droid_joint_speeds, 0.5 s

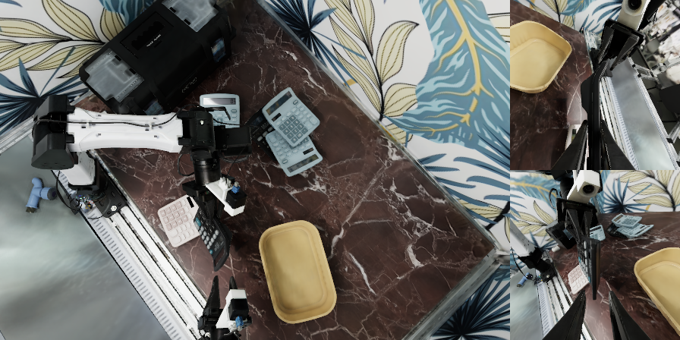R joints 47 10 19 -30 -7 16, 136 -130 184, 53 76 -36, 70 -64 -32, 32. L joints -34 105 85 -69 59 53, 205 -4 190, -49 -70 -51, -83 19 53, 18. Camera 239 -108 923, 14 17 -97, 77 -64 0

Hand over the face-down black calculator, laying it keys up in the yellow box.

[0.00, 0.00, 0.00, 0.00, 0.00, 0.00, 0.66, 0.00, -0.01, -0.02, 0.02, 0.00, -0.01, 1.00]
